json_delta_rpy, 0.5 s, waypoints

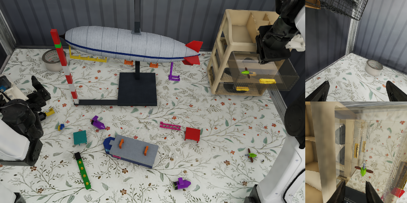R 415 -377 253, 38 -13 -92, -93 -5 -37, 29. L 376 368 152, 90 44 3, 42 -89 19, 88. Camera -122 2 696, 63 -6 -78, -4 -100 5

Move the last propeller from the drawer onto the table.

{"right": {"position": {"x": 2.8, "y": -2.1, "z": -42.2}, "rotation": {"roll": 0.1, "pitch": 9.9, "yaw": -0.3}}, "left": {"position": {"x": 0.0, "y": 0.0, "z": 0.2}}}
